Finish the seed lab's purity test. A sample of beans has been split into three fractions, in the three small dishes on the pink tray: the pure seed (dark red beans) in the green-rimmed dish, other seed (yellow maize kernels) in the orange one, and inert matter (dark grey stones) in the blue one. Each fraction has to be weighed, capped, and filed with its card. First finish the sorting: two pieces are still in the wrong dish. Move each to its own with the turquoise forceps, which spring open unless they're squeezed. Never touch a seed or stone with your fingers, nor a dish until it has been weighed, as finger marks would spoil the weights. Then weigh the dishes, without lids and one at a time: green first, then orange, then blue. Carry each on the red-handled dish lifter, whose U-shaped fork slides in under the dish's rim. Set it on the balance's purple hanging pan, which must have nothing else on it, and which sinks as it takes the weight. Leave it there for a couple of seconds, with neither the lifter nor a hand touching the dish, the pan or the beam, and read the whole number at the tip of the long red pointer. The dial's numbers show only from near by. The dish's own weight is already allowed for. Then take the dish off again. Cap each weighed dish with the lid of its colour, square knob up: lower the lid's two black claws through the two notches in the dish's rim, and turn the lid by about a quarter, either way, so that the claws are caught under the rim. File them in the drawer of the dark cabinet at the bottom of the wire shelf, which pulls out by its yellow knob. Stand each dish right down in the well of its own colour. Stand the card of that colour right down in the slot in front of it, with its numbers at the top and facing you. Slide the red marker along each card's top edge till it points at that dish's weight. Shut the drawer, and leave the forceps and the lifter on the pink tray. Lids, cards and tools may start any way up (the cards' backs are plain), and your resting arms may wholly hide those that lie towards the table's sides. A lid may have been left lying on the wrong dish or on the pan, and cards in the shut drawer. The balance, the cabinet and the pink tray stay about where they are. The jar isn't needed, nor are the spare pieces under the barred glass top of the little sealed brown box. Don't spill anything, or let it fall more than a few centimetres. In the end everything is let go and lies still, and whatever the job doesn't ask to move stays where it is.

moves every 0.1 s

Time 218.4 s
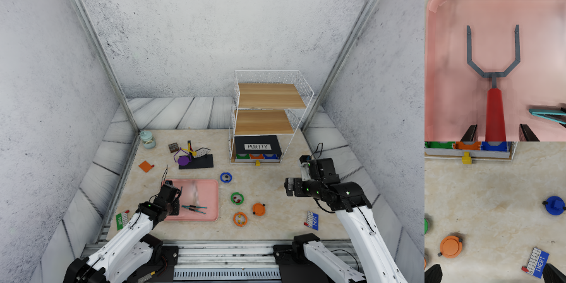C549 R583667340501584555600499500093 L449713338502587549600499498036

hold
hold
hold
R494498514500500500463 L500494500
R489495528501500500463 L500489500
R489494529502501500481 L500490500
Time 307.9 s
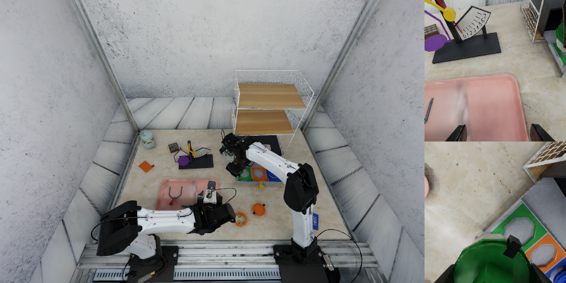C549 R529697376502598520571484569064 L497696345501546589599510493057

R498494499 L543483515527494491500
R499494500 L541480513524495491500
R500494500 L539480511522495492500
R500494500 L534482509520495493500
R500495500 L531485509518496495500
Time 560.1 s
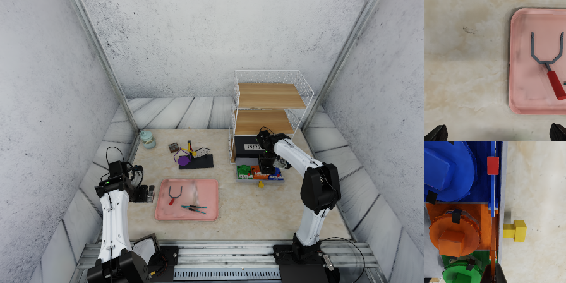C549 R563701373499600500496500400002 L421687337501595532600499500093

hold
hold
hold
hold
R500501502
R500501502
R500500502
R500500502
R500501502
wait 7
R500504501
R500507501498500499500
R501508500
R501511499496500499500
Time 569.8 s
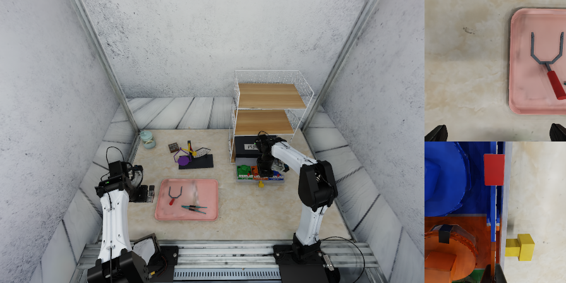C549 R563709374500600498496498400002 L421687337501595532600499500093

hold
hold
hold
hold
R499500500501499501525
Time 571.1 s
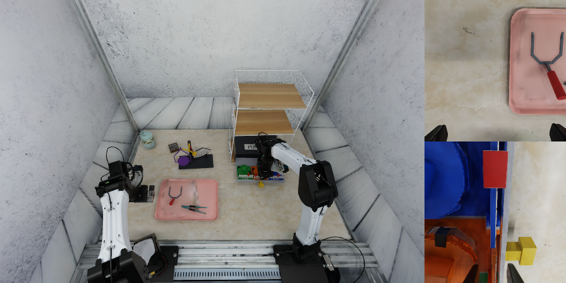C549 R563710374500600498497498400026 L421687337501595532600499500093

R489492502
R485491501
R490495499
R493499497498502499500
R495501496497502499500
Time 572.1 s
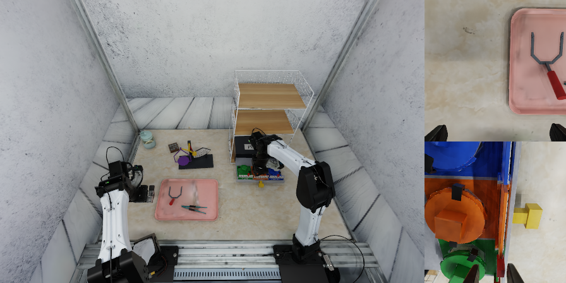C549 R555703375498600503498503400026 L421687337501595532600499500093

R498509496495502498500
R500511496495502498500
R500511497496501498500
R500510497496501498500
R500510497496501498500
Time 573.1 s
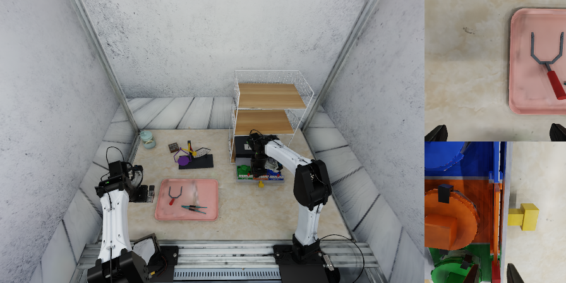C549 R555706374500600498496498400026 L421687337501595532600499500093

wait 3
R501499500
R500499500500500500495
R500499500501500500495
R500499500501500501492
R500500500500500501492
R500500500500500501492
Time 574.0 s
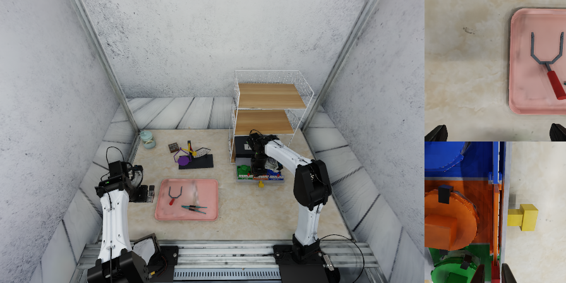C549 R555706374500600498496498400015 L421687337501595532600499500093

R500499500501500501493
R500500500500500501495
R500500500500500501495
R500500500500500500495
R499500500500500500495
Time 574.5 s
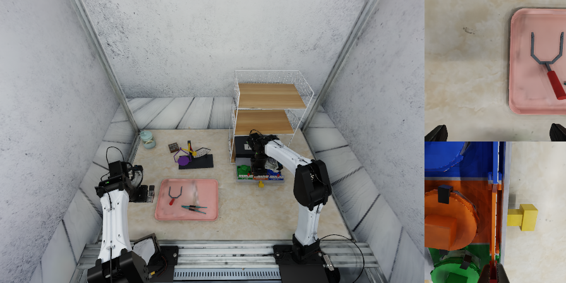C549 R555706374500600498496498400006 L421687337501595532600499500093

R500500500500500500495
R500500500501500500495
R500500500501500500506
hold
R505500500
R510500500
R513500500
R514500500
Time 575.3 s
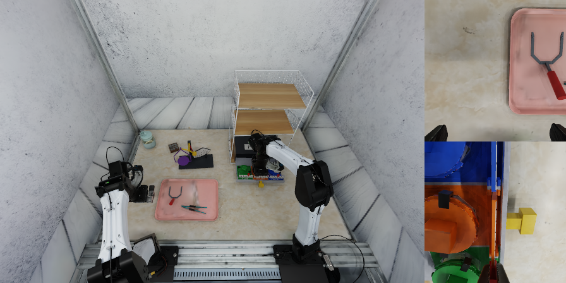C549 R557706374500600499495499400006 L421687337501595532600499500093

R513500500
R512500500
R511500500
R512500500
R509500500
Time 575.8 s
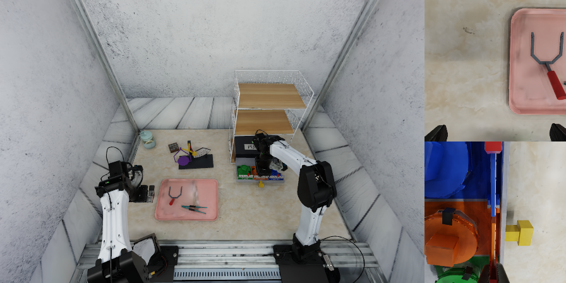C549 R561706374500600499495499400006 L421687337501595532600499500093

R506499500
R504499500
R503499500
R503500500
R503499500
R502499500
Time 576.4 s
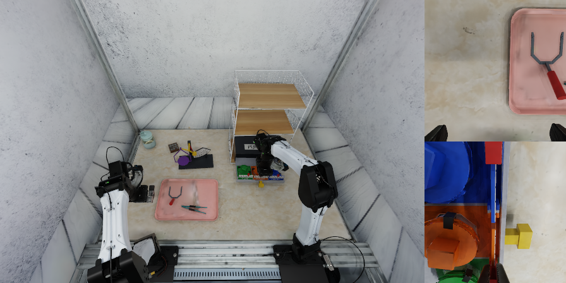C549 R562706374500600499496499400006 L421687337501595532600499500093

hold
hold
R501500500500500500521
R501500500500500500521
R501499500500500500513
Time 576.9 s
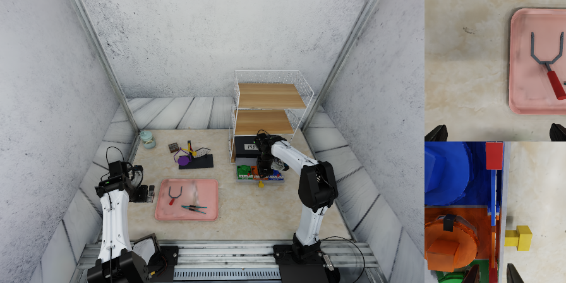C549 R562706374500600499496499400026 L421687337501595532600499500093

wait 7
R495499501
R492499502
R491499503
R493499502500501500495
R495501501499501500495
R497503499498502500492
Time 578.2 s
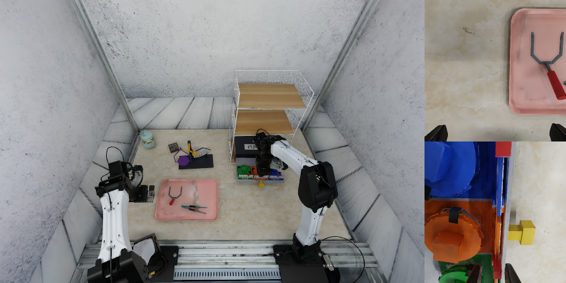C549 R561705374500600500497500400021 L421687337501595532600499500093

R498503500498502500492
R498503499498501500492
R498503500498501500493
R498504499498501500494
R498504499498501500495
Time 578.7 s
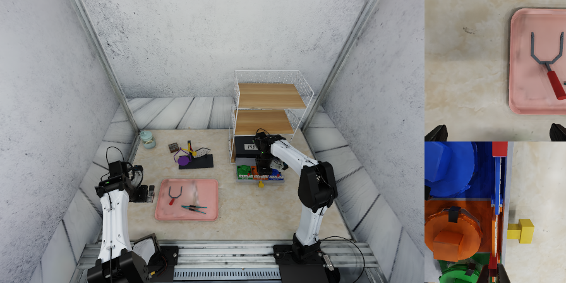C549 R561704374500600500496500400007 L421687337501595532600499500093

R498505500499500500495
R498505500499500500495
R499504500499500500495
R499504500499501500495
R499504500499501500506
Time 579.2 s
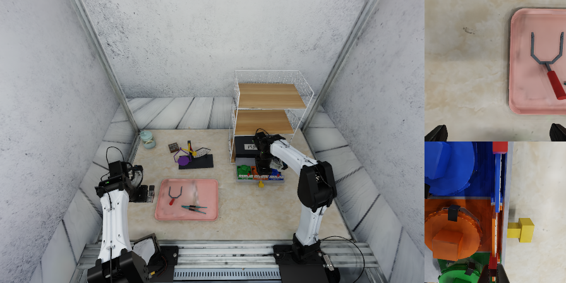C549 R560704374500600499496499400006 L421687337501595532600499500093

R500504500
R503504500
R506504500
R508504500
R509504499
R509504499
R508504499
R507504498
R506504498
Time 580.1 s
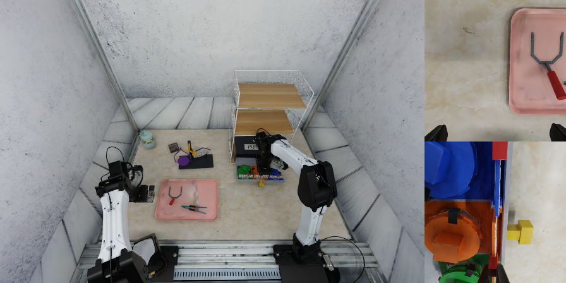C549 R561704375500600499496499400006 L421687337501595532600499500093

R505504498
R504504498
R504504498
R504504498
R504504498
R504504498
R504504498
R504504498
R504504498
R504504498
R504504498500500499521
R504504498500500499521
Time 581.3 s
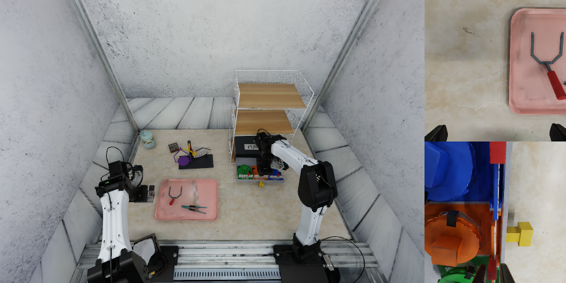C549 R562706374500600498496498400020 L421687337501595532600499500093

R504502499500500499513
R502496502
R501494502
R500494502
R500494502
R500494502
R500495502
R500495501
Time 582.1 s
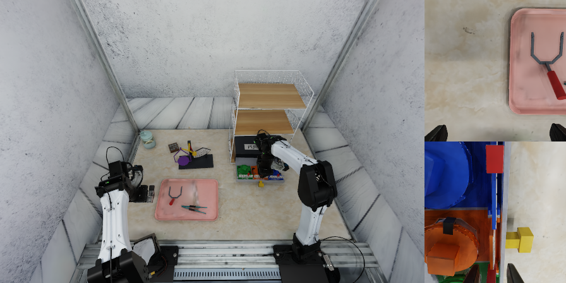C549 R562707374500600498495498400026 L421687337501595532600499500093

R500496500
R500496499
R500497499
R500497499
R500498499
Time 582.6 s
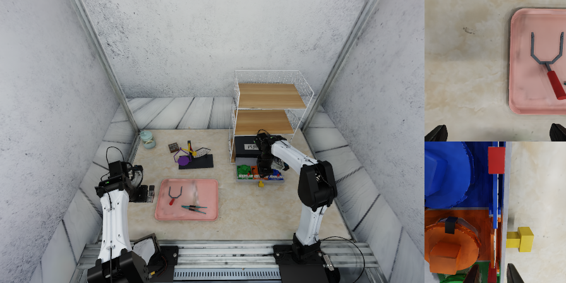C549 R562706374500600498495498400026 L421687337501595532600499500093

R500498499
hold
hold
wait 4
R500501500
R500501500500499500495
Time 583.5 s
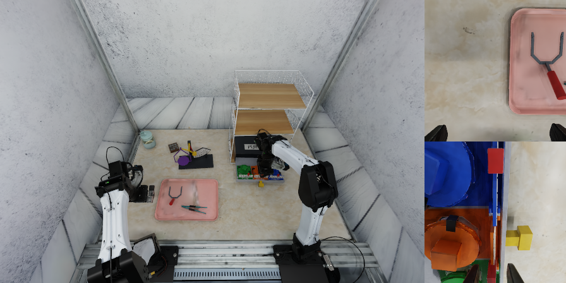C549 R562705374500600499495499400025 L421687337501595532600499500093

R500501500500499500495
R500501500500500500492
R500501500500500500492
R500501500500500500492
R500501500500500500493
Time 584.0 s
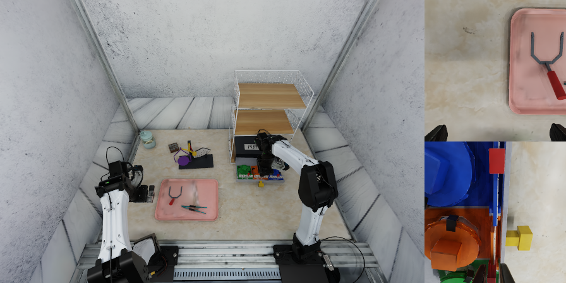C549 R562705374500600499496499400012 L421687337501595532600499500093

R500501501500500500495
R500501500500500500495
R500501500500500500495
R500501500500500500495
R500501501500500500495
R500501501500500500495
R500501501500500500506
hold
R497501501
R495501501
R496501501
R497501502
R497501501
R497501502
R497501501
R497501502
R497501501
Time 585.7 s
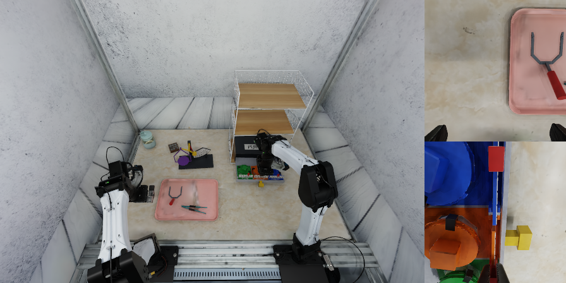C549 R562705374500600499496499400006 L421687337501595532600499500093

R498501502
R499501502
hold
hold
hold
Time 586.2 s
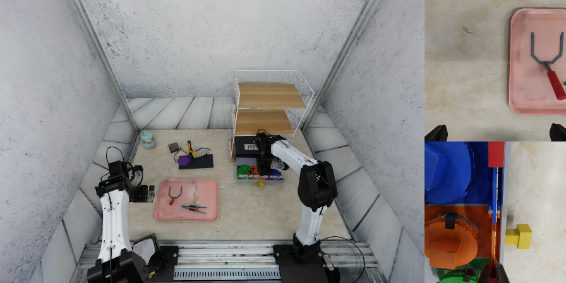C549 R562705374500600499496499400006 L421687337501595532600499500093

hold
hold
R500501501500500501521
R500501501500500501521
R500500500500500501513
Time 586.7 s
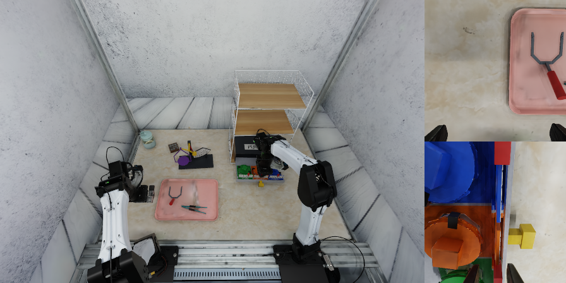C549 R562706375500600500496500400026 L421687337501595532600499500093

hold
R500500497
R500500497
R500500497
R501500497
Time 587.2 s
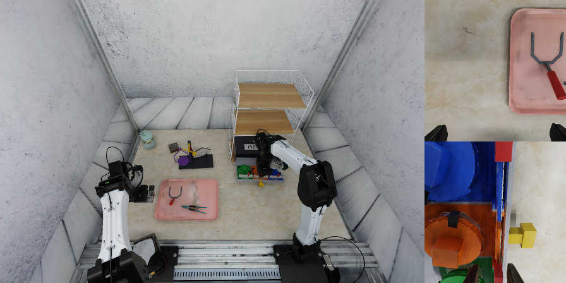C549 R561706375499600499496499400026 L421687337501595532600499500093

R501500497
R501500498
R501500497
R501500497
R501500498
R501500498
R501500498
R501500498
R500499498
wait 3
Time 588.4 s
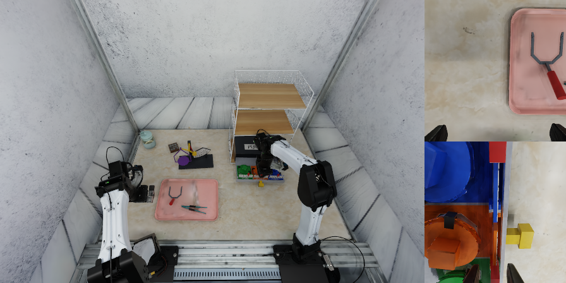C549 R561706374500600498496498400026 L421687337501595532600499500093

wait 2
R500489501
R500479501
R500466497506490499530
R500456494511479499530
R502468485517465496516
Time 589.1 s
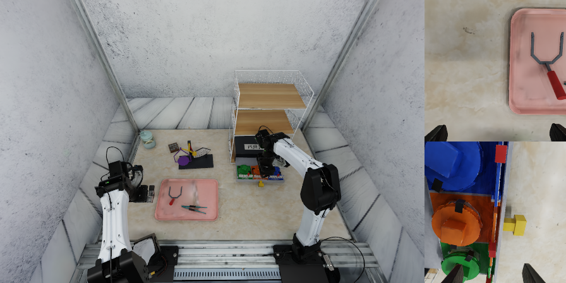C549 R561697373499600504506504400055 L421687337501595532600499500093

R502486479520454492500
R503506480523446487500
R500512492527442484500
R498512503531439480500
R497508508534438478500
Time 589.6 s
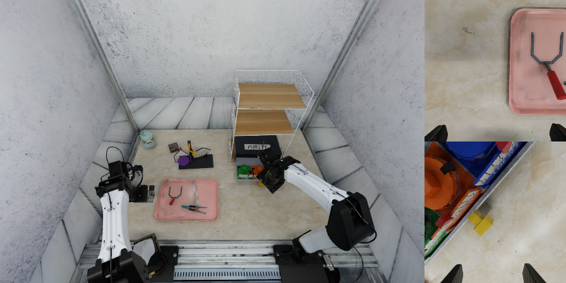C549 R563701357503597526569517429056 L421687337501595532600499500093

R496508512534441474500
R496508514534445472500
R494510521531455474500
R494512527528464478500
R493502530522477486500
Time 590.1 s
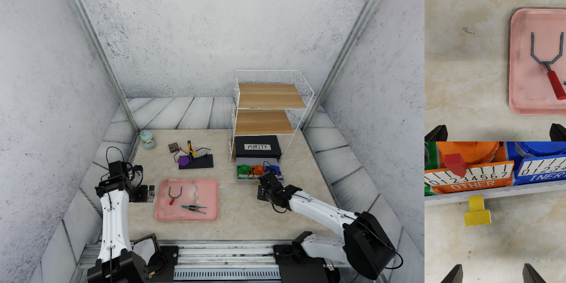C549 R564712353506585552599501487056 L421687337501595532600499500093

R492492528518487493500
R490485525514494498500
R492488519510497500500
R494492514507499501500
R495493512506500501500
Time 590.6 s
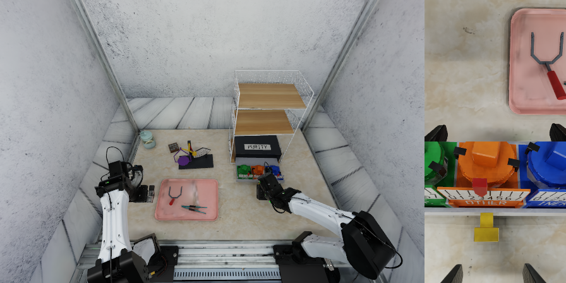C549 R563711357505580560600497496056 L421687337501595532600499500093

R496494510506500501500
R496495508504500501500
R497496505503500501500
R499499502
hold
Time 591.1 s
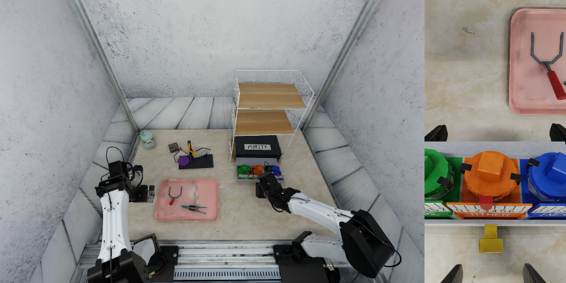C549 R562709360504577564600498496056 L421687337501595532600499500093

hold
hold
hold
R498503505
R496506511
R496505511
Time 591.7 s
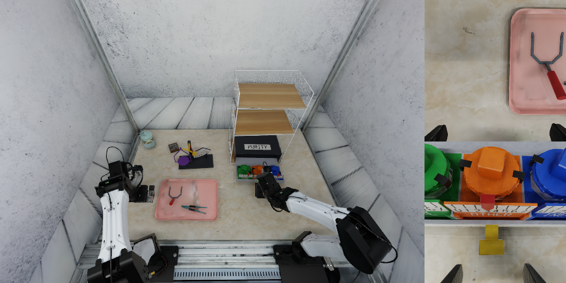C549 R562712360505578562600497496056 L421687337501595532600499500093

R496502514
R495498516503500503500
R495499517503500503500
R495498514502499503500
R496498512502499503500
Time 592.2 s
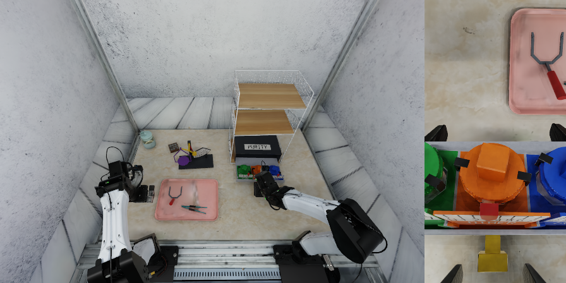C549 R562715363506578562600496496056 L421687337501595532600499500093

R496499511502499503500
R497501510501499503500
R498503509
R498503508
R497501506
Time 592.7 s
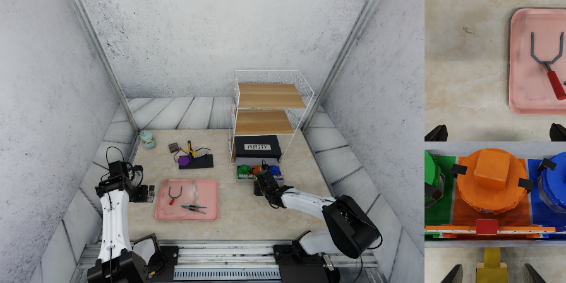C549 R562716366505577563600497496056 L421687337501595532600499500093

R497500504
R498499503500500502495
R498500502500500502495
R498500502500500502494
R498500502500500502494
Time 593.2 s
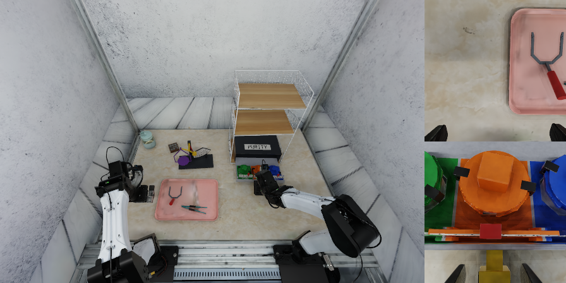C549 R561716366504577563600497496049 L421687337501595532600499500093

R499500502500500502494
R499500501500500501494
R499500501500500501495
hold
hold
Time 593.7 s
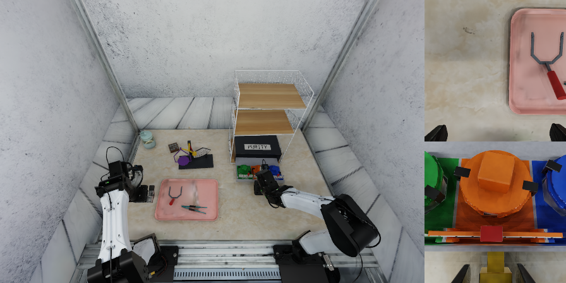C549 R561716366503577563600499496042 L421687337501595532600499500093

hold
hold
R500499500500500500495
R500499500500500500495
R500499500500500500494
R500499500500500500494
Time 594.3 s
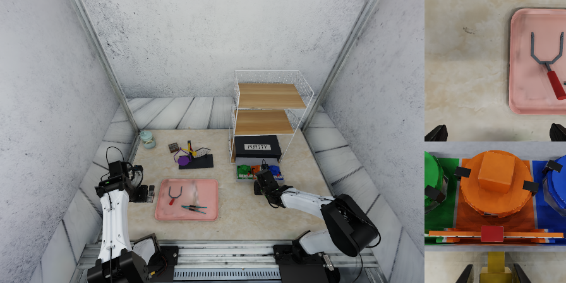C549 R561716366503577563600499496034 L421687337501595532600499500093

R500499500500500500494
R500499500500500500494
R500499500500500500494
R499499500500500500494
R498499500500499500494
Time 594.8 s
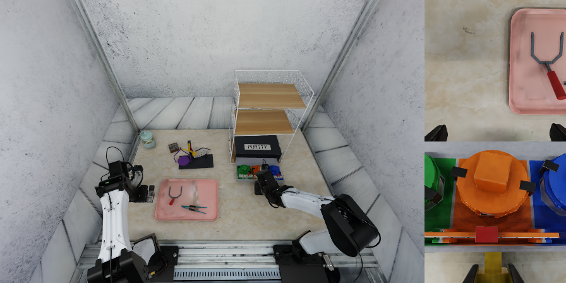C549 R562716366504577563600498496026 L421687337501595532600499500093

R499499500500500500495
R499499501500500500495
R499499501500500500507
hold
hold
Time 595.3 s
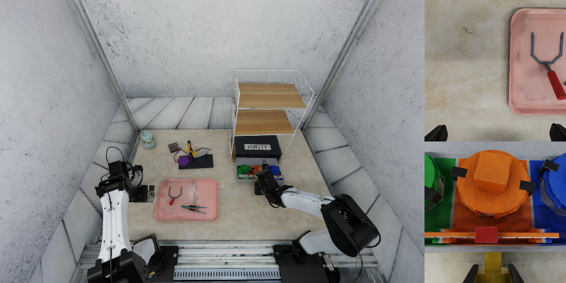C549 R562716366504578563600498496026 L421687337501595532600499500093

hold
hold
hold
R498499512
R497499523
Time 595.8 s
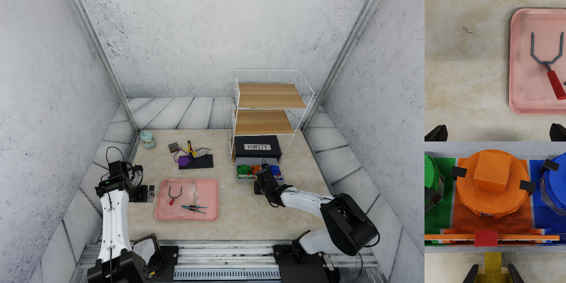C549 R562716368504578562600498495026 L421687337501595532600499500093

R497499533
R498499536
R499499536502498500500
R499499536502497500500
R499499536502497500500
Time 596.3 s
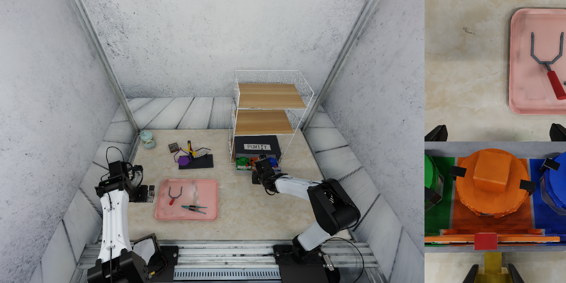C549 R561716381505579562600498494026 L421687337501595532600499500093

R499500536502497500500
R499500525502497500500
R499500523502498500500
R499500521
R499500523
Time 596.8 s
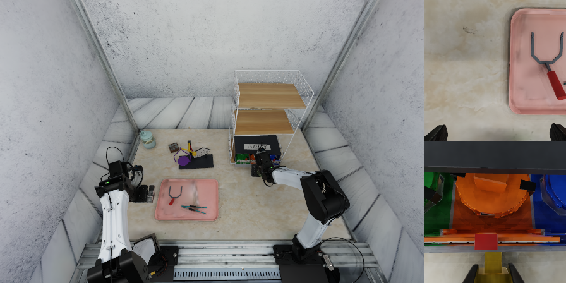C549 R562716392505578562600498494026 L421687337501595532600499500093

R498500517
R499500513
R501501512
R501500513
R500501512
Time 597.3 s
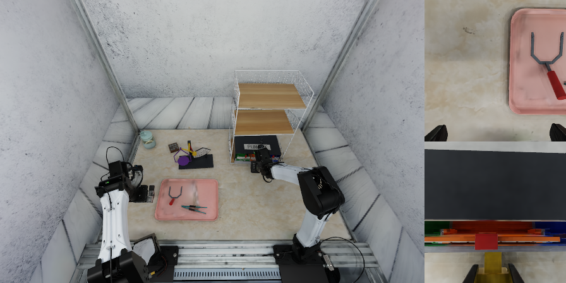C549 R562716397505578562600498494026 L421687337501595532600499500093

R501500512
R501501511
R501501511
R501501508
R501501505
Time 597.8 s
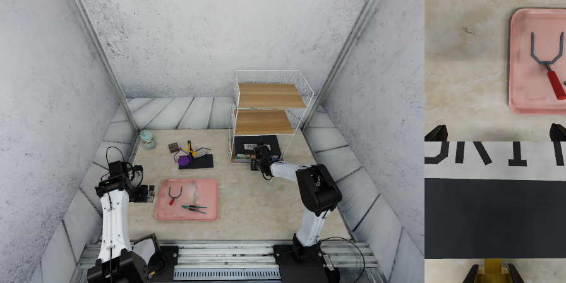C549 R562716400504578562600499495026 L421687337501595532600499500093

R501501503
R501501503
R501501503
R501501503
R501501503
R501501503
R501501503
R501500503
R501501503
R502501503
R501501503
R501501503501499500531
R501501503501499500531
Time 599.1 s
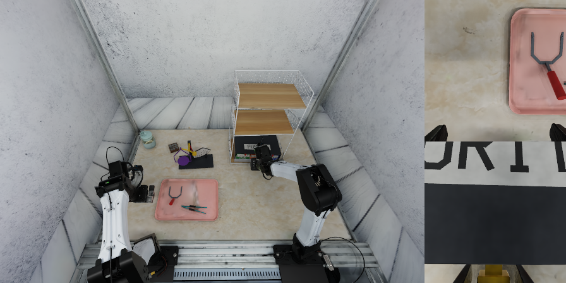C549 R562716401503577563600499496047 L421687337501595532600499500093

R502501501500500500517
R501503497
R501503496
R501504496
R501503496
R501503496
R500495490
R500486483
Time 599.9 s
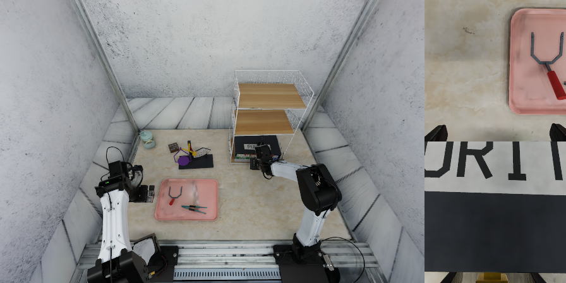C549 R563716401503578563600499496056 L421687337501595532600499500093

R500475475
R501463469
R500457465
R501458461
R503475469
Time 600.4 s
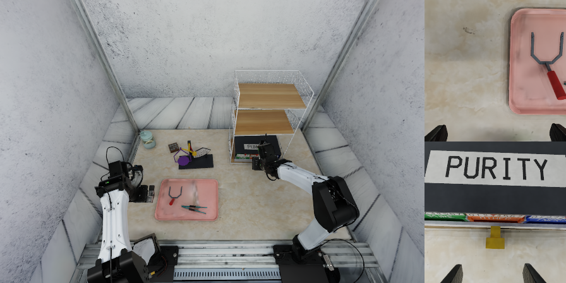C549 R561701392501576565600501498056 L421687337501595532600499500093

R505491478497502498500
R506504486497502498500
R505506490497502498500
R504504492
R503501494
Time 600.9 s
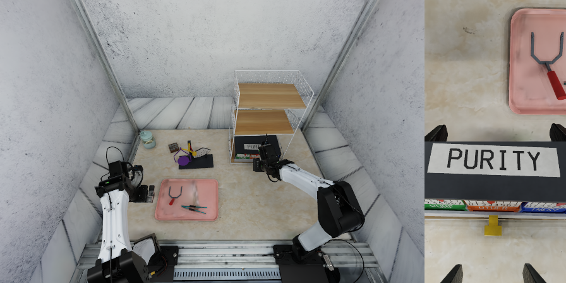C549 R562700388503578563600499497056 L421687337501595532600499500093

R502500495
R501499496
R500496499
R500496500
R500497501
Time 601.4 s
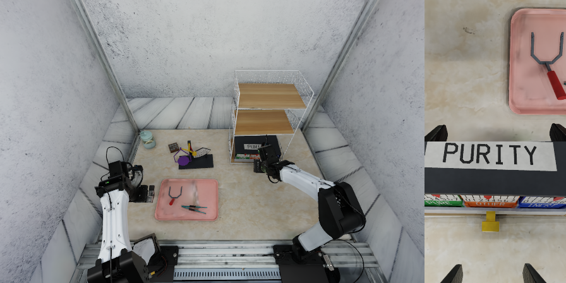C549 R563700387504578563600499495056 L421687337501595532600499500093

hold
hold
hold
R508483491499499500537
R517466480497499500537
R524464471495499500519
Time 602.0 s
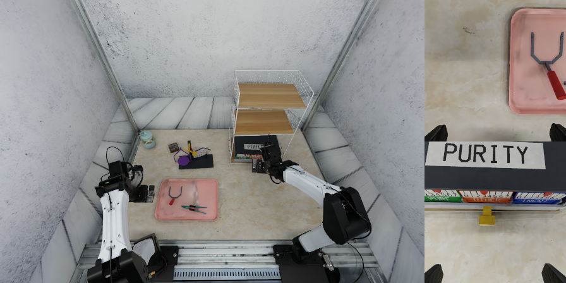C549 R565695383504578562600499495092 L421687337501595532600499500093

R527470469493498500500
R527484466490497500500
R519496472490496499500
R519497471490496500500
R520496468489495500500
